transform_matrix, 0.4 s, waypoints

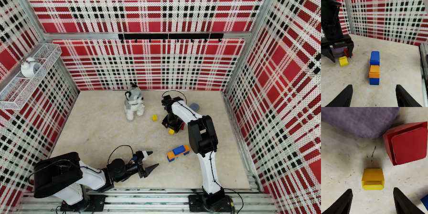R 389 -137 44, -1 0 -100, -55 -83 0, 60. L 173 -32 121, 45 -88 -13, -89 -45 0, 66. Camera -119 -73 887, 63 1 -78, 0 -100 -1
right matrix: 0.832 -0.554 -0.007 0.389 -0.554 -0.832 0.000 -0.137 -0.006 0.004 -1.000 0.044; gripper: 0.060
left matrix: 0.053 -0.891 0.452 0.173 -0.114 -0.455 -0.883 -0.032 0.992 -0.005 -0.126 0.121; gripper: 0.066

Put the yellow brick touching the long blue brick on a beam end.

right matrix: 0.832 -0.555 -0.010 0.388 -0.555 -0.832 -0.001 -0.138 -0.007 0.007 -1.000 0.023
left matrix: 0.053 -0.890 0.452 0.173 -0.115 -0.455 -0.883 -0.032 0.992 -0.005 -0.127 0.120
